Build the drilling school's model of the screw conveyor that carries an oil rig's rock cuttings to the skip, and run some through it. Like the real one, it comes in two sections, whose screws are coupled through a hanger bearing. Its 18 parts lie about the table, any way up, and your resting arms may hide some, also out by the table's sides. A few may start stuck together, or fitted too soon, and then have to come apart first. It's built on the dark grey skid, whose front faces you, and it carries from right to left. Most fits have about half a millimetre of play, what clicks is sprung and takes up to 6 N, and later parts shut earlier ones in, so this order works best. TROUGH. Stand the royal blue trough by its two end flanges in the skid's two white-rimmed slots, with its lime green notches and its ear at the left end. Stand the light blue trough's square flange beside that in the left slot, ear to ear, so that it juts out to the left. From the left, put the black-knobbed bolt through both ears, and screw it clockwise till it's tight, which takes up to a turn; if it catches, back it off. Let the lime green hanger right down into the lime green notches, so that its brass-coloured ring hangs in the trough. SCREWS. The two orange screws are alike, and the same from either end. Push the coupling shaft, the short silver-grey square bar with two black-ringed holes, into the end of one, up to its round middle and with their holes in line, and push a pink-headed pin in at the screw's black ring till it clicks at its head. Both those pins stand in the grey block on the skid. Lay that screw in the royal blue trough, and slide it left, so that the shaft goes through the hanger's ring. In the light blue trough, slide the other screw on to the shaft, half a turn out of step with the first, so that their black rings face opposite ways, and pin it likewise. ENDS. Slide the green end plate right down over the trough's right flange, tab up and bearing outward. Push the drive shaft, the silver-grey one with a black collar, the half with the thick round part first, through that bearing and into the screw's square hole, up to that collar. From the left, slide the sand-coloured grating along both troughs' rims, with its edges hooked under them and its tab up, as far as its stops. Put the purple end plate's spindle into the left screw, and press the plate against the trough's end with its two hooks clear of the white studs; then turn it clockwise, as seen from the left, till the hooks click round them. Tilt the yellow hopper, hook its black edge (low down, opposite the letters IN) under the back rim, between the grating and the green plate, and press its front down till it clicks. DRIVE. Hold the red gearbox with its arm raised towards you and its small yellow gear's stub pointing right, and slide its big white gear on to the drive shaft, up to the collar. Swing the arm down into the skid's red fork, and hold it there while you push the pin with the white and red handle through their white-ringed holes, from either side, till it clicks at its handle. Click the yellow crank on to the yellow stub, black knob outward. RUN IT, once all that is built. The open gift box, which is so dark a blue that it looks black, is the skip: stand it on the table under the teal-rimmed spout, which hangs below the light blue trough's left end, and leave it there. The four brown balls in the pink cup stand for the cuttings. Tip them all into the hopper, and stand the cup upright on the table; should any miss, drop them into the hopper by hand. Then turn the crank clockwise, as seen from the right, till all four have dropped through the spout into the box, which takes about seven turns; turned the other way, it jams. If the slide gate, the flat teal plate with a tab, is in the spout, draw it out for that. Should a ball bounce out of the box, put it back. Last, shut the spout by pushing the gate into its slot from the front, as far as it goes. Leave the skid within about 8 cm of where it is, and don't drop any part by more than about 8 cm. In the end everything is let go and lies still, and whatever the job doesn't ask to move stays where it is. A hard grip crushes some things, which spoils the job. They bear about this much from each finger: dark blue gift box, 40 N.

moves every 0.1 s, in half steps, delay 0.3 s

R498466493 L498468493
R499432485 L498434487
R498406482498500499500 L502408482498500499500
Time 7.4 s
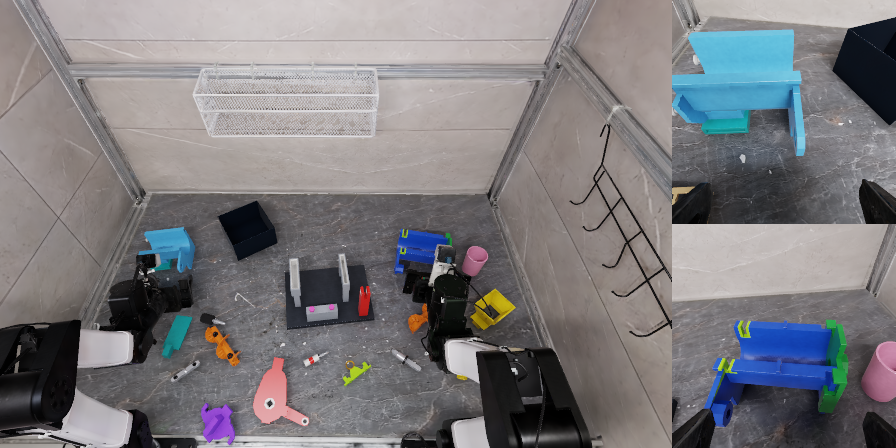C550 R559689375509530595599504489094 L398703376498545589600494506094

R495398484496498501500 L508400484496502501500
R493432478481498500500 L512426477483502501500
R491462471468496500500 L515454467470502500500
R488476466460496499500 L521466463462504500500
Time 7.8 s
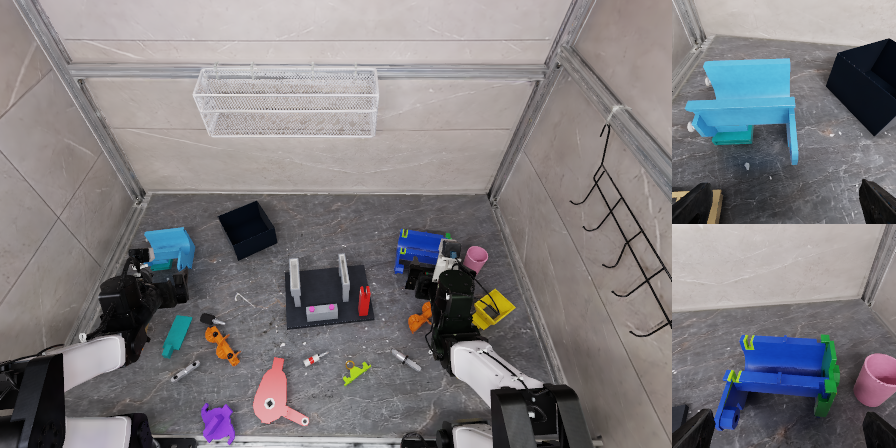C550 R559678373509528596599504489094 L398691374498542591600494505094

R487474464458496500500 L522464461460502499500
R486472461456494500500 L522458459460502501500
R484472459455494502500 L524456453457502502500
R486472455453494503500 L526454450455502502500
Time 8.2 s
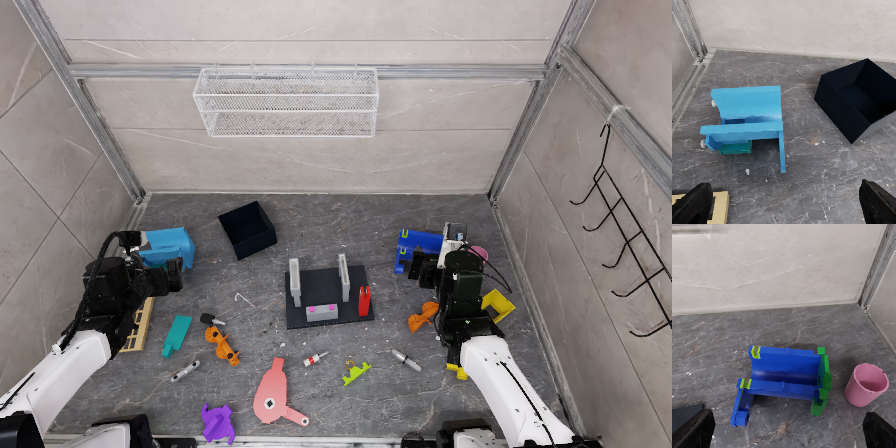C550 R558667371508537593599503490094 L401678373500548588600494504094

R483476452449494502500 L526452448453502503500
R481480449444492502500 L525454445451502502500
R481484445442492501500 L526462443446502503500
R482482441442492503500 L525464439444500504500
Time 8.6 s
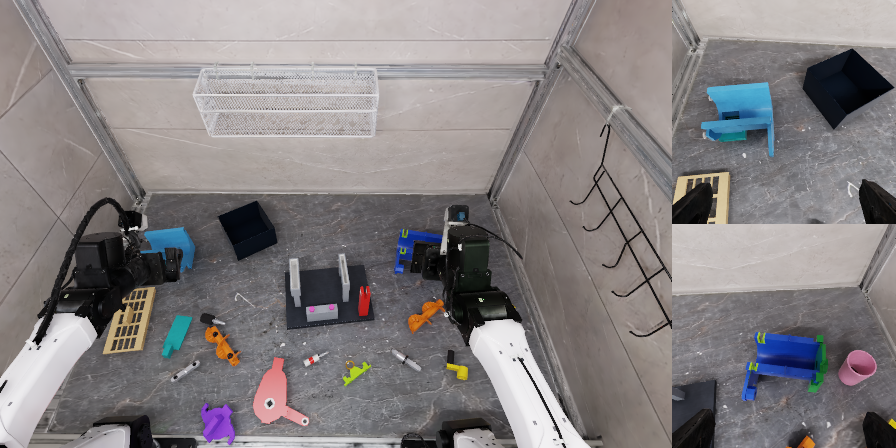C550 R557659368507550586600501491094 L405668370501559581600495502094

R481480439440494503500 L526460435444500504500
R483482439444494502500 L521464438449500506500
R483486439446494503500 L515472437452500505500
R488494441455496502500 L507486441458498505500
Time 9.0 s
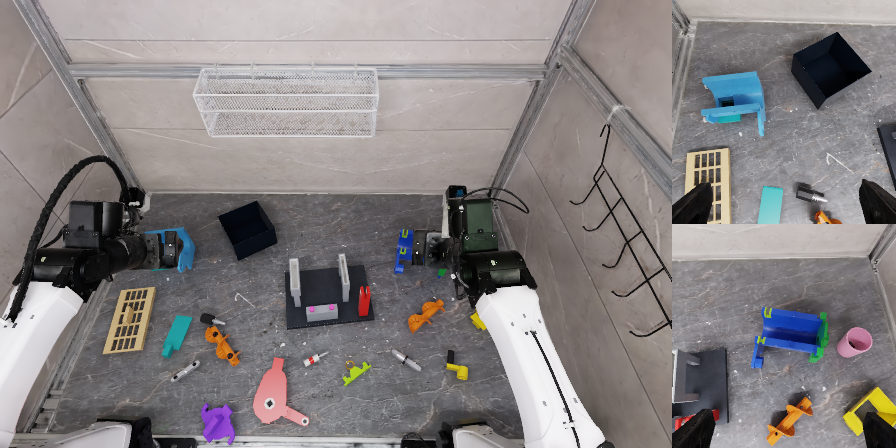C550 R554651363504570571600499495094 L411654366503574567600496499094

R488496447461496502500 L503494448465498505500
R491498452468496502500 L503496454469498504500
R490496461474496502500 L503494461473498504500
R493498470480498502500 L501496471482498504500
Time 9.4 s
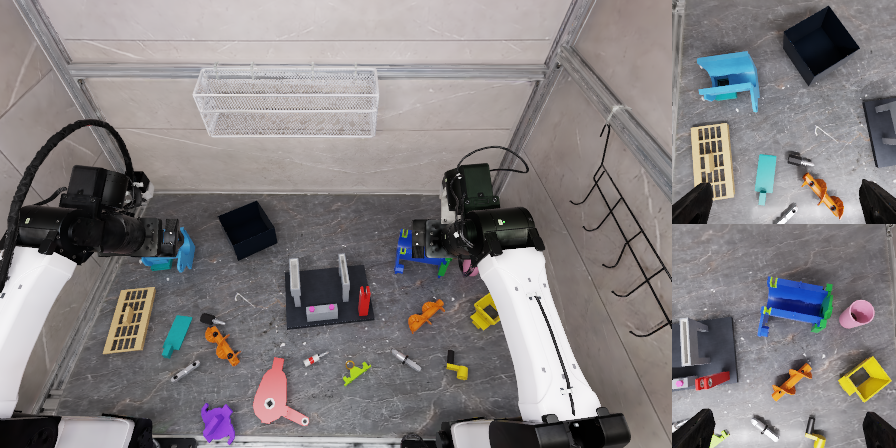C550 R552646360503582557600499497094 L414647362504583556600497498094

R493500477487498502500 L498502474486498504500
R496502482491500501500 L495506477489498502500
R494500487 L495504484492498504500
R494498492 L496502488
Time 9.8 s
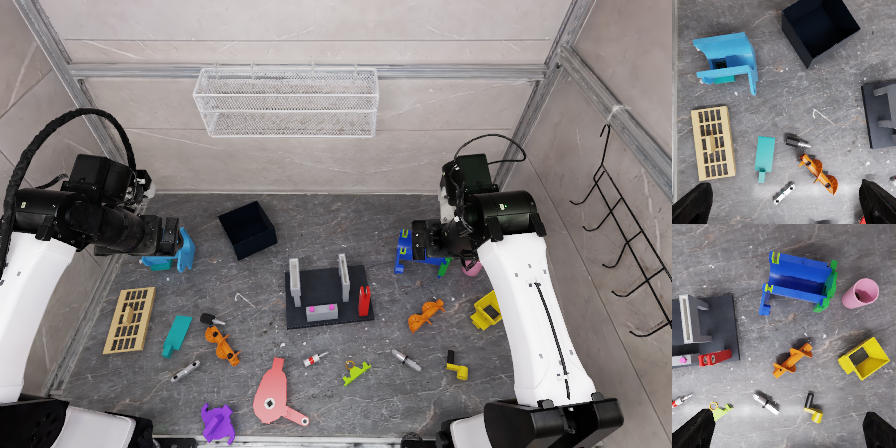C550 R552645356502589546600499498094 L416644359503588547600497498094

R496496492 L496500492
R498496495 L498500493
R497498497 L499500496
hold
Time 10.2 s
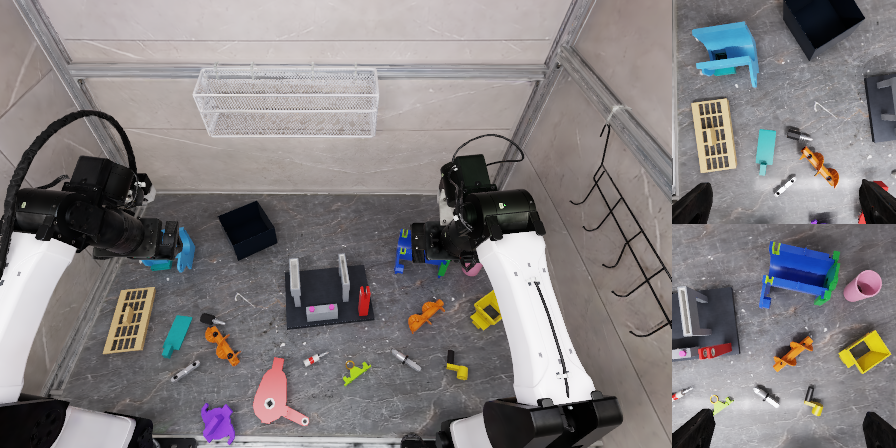C550 R551645354502590543600498498094 L415645357502590544600498499094

hold
hold
hold
hold
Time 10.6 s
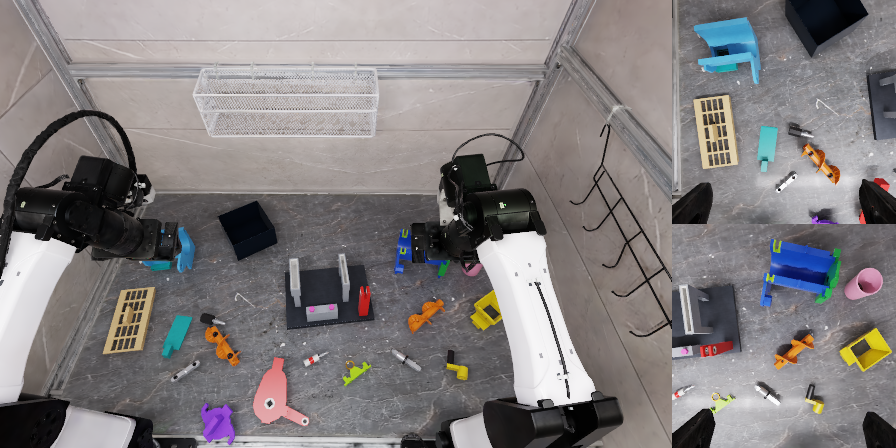C550 R551645353502590543600499498094 L415645356501590543600499499094

R504518518502482501500 L504510501511512493500
R509536537504466499500 L508520501523522489500
R511554554505452498500 L513528500532532486500
R514560564510444497500 L515514505542536483500
R509556573511438498500 L519502517551540481500
R507554572513436498500 L524504523551542480500
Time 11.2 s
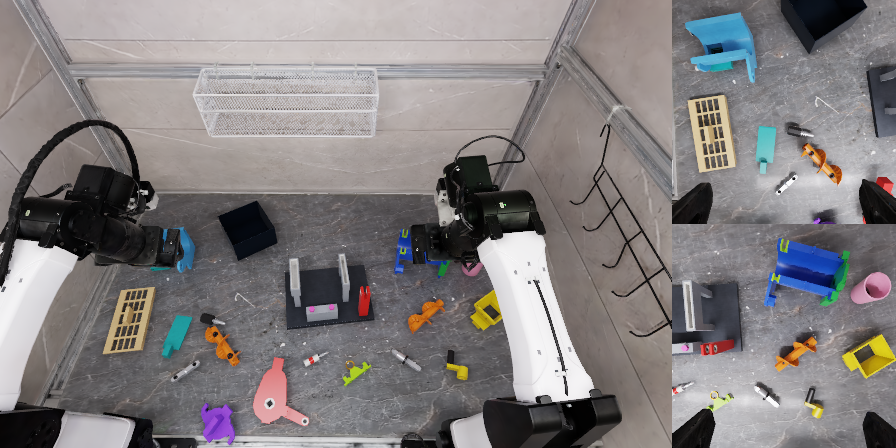C550 R551648355498591542600500506094 L415650354504590544600498495094

R505554573515434499500 L526506524553544480500
R506556570515434499500 L528502522553546480500
R507556566515434499500 L529498520555546481500
R508556564513434498500 L531494519557548481500
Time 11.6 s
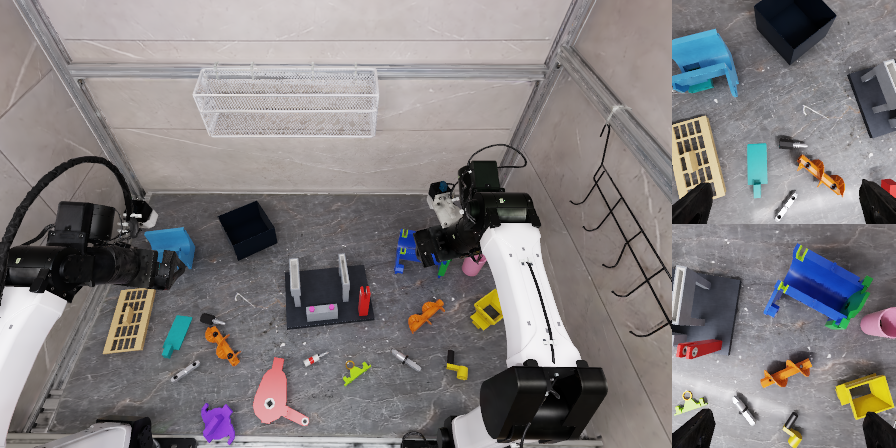C550 R554658364487590541595500530094 L416656353519581556598491481094

R506558561513432498500 L530494517557548481500
R506556561513432498500 L532494513559548482500
R506548563517434499500 L530492510559548482500
R508542562519434500500 L532492507560550485500
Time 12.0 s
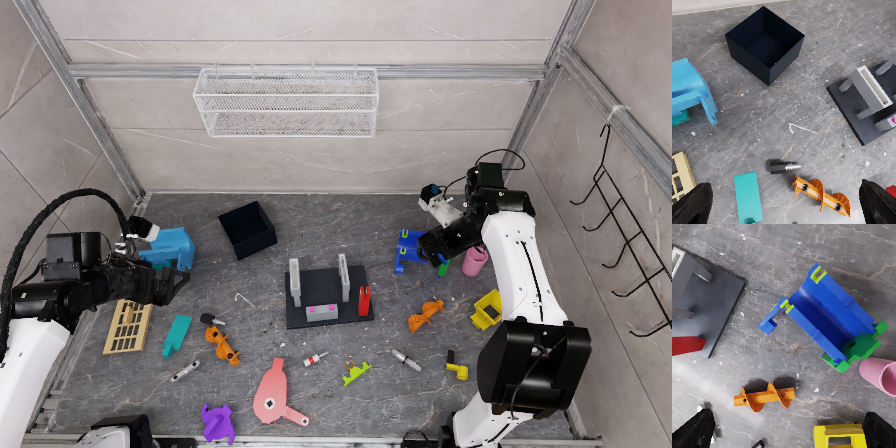C550 R556668373476590537583499556094 L418661353536567565592486463094

R508542558516434501500 L530488504560548485500
R507544553514438503500 L529486501558546486500
R504532531509452503500 L523478500548536491500
R501530517505458504500 L519474500541530493500
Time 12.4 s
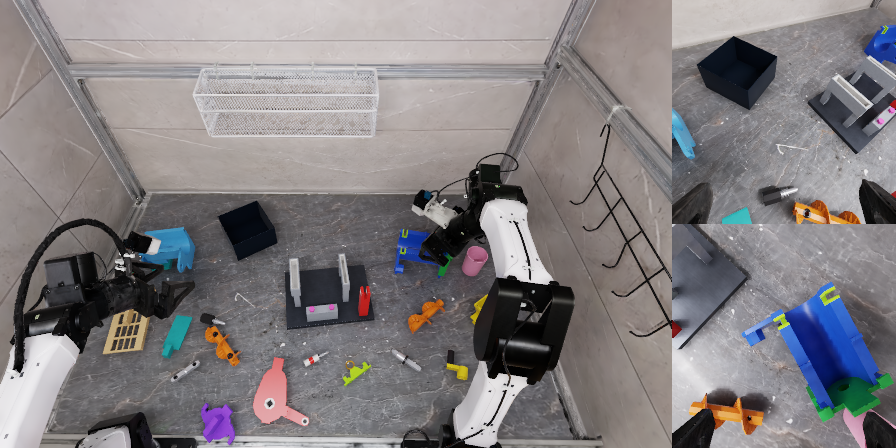C550 R558677383466589531563497578094 L420667354553551568583486446094

R500524513505462504500 L515478499534524495500
R503524516503466503500 L512488496527520496500
R503526510501470504500 L511494493522516497500
R504524501499476504500 L508494494520514498500
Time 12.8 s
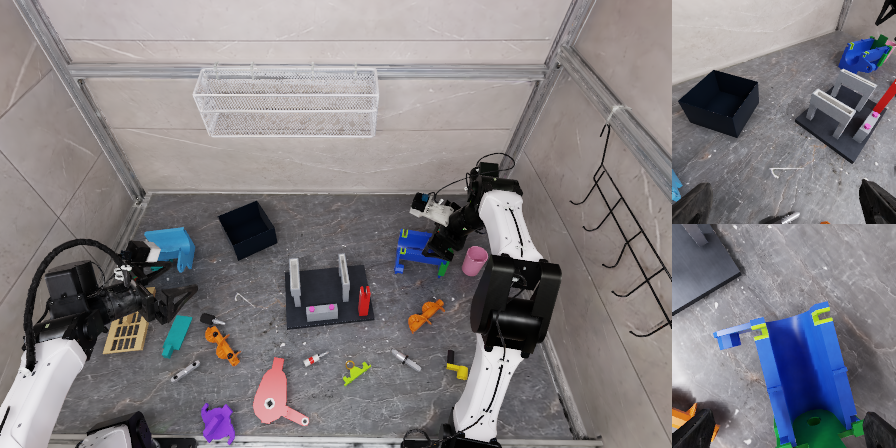C550 R560683391460587527544492590094 L423666354565536567574491433094

R501520496498478506500 L506496494518512498500
R501516496498482506500 L504496495516512497500
R503518499496482505500 L504498493516510497500
R503520499496484505500 L504498493514510496500
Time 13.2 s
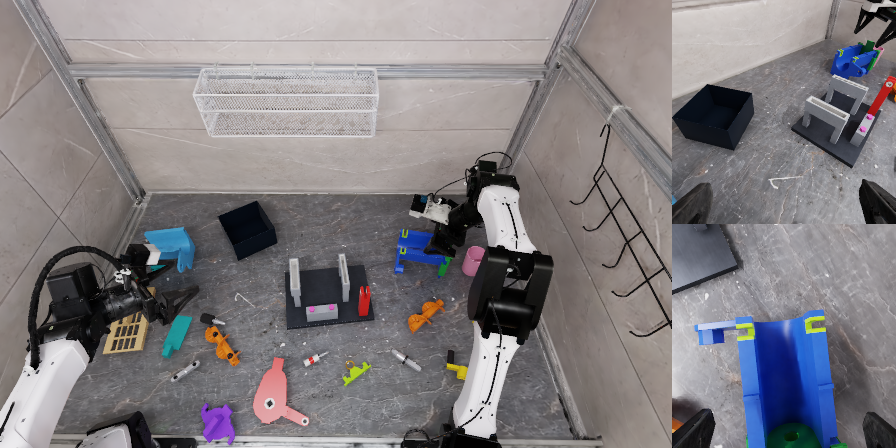C550 R561687395457587524531489594094 L424666354569531566570494429094

R503520497496484507500 L504498493513510498500
R501516490494490506500 L503494492511508498500
R500510487494492506500 L502496494511508499500
R499506485494496506500 L503496492511506499500
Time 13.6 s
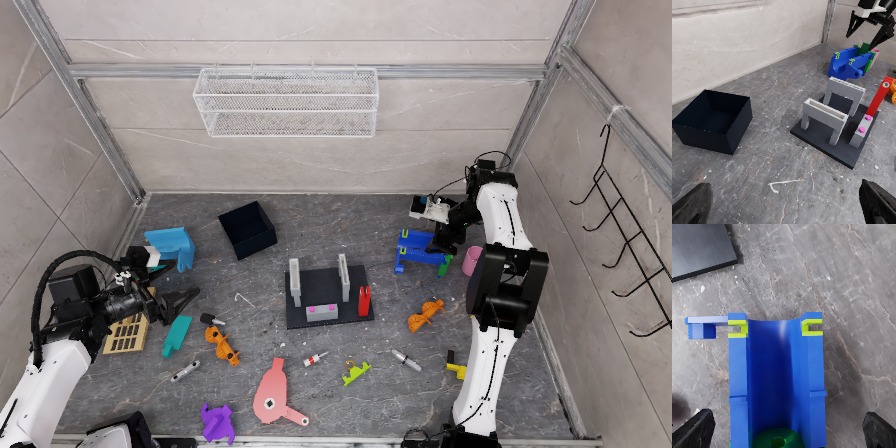C550 R561688397456587523525487596094 L424667354570529565569496427094

R498506487496496507500 L503496492509506499500
R498508487494498506500 L502498494507506498500
R498508487494498506500 L501494496506504500500
R500508487494498506500 L501496496
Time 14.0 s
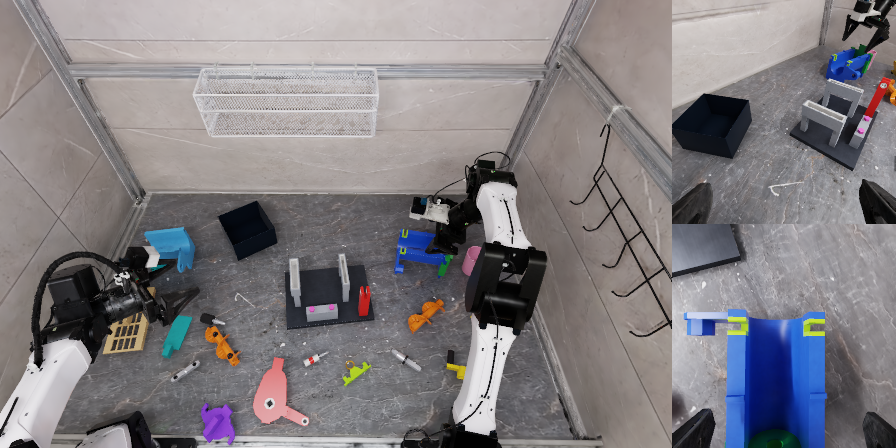C550 R561689397456587521521487597094 L424667354572527564567497426094

R501508492496500505500
R500504494
hold
R497502497
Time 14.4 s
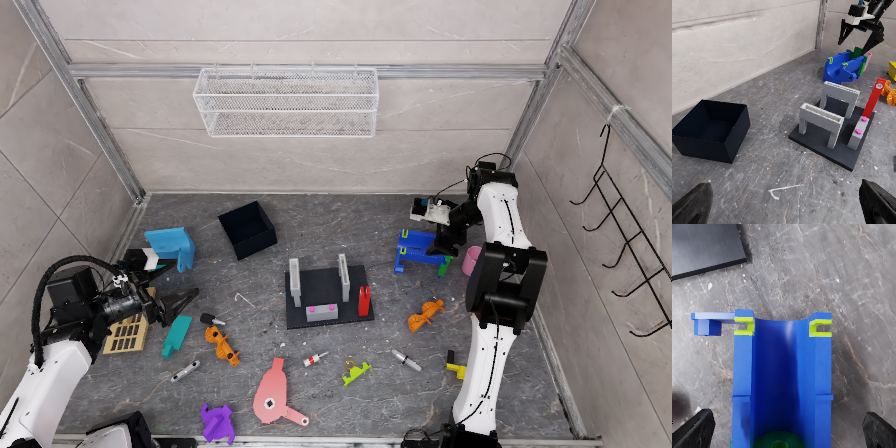C550 R561690396454587519520490597094 L425666353573524563566499425094

hold
hold
hold
R499496502
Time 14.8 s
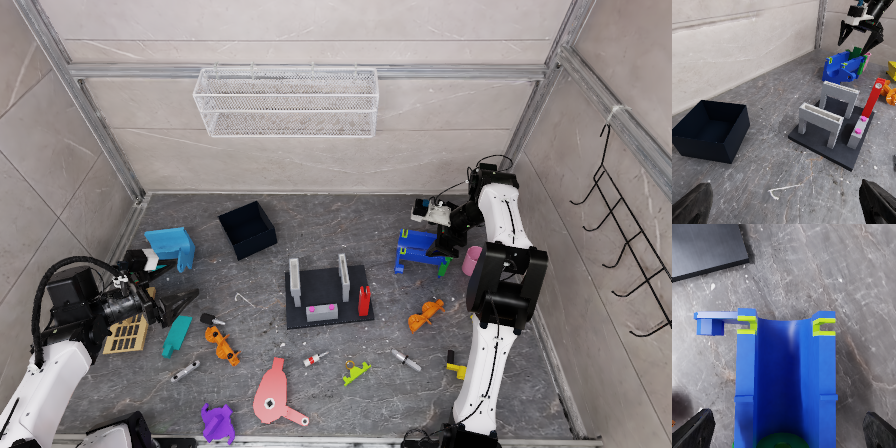C550 R561690396453586518521491597094 L425666353573524563566499424094

R501494503
R501494503
R501494503
R491508508
R482518509504498499500
R482520509
R482516511
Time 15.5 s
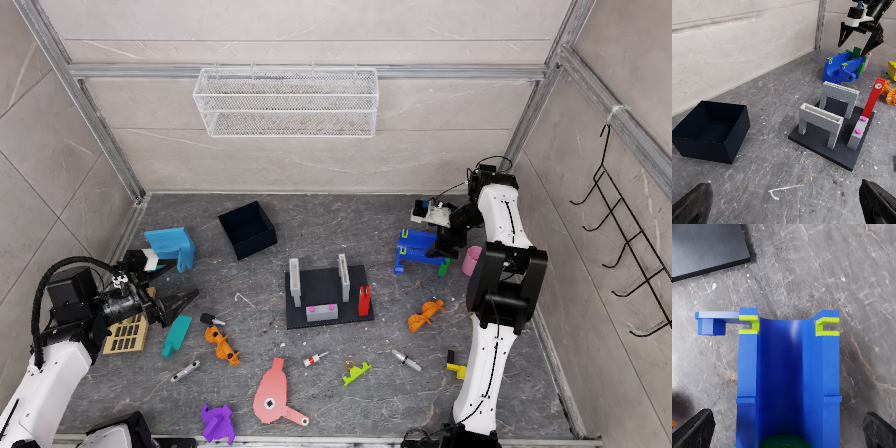C550 R561691396452586518521491597094 L425666353573524564566499425094

R482508515506500500500
R483508513
R484508509
R486506510
